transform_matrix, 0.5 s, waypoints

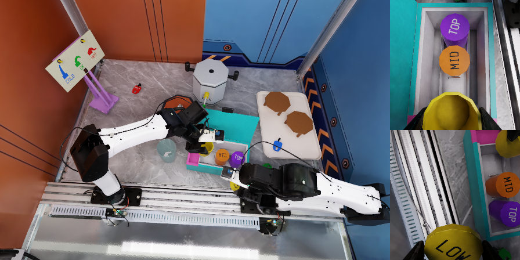R 41 -167 179, 19 38 -90, 96 -26 9, 58. L 193 -50 143, -2 -56 -83, -100 9 -3, 56. Camera -141 -9 913, 46 1 -89, 6 -100 2
right matrix: 0.206 0.961 0.187 0.041 0.884 -0.264 0.385 -0.167 0.419 0.086 -0.904 0.179; gripper: 0.058
left matrix: -0.095 -0.995 -0.024 0.193 -0.824 0.092 -0.560 -0.050 0.559 -0.033 -0.828 0.143; gripper: 0.056

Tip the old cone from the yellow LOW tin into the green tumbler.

right matrix: 0.206 0.960 0.188 0.041 0.884 -0.265 0.384 -0.167 0.419 0.087 -0.904 0.179; gripper: 0.055
left matrix: -0.086 -0.993 -0.086 0.193 -0.739 0.121 -0.663 -0.065 0.668 0.006 -0.744 0.141; gripper: 0.050
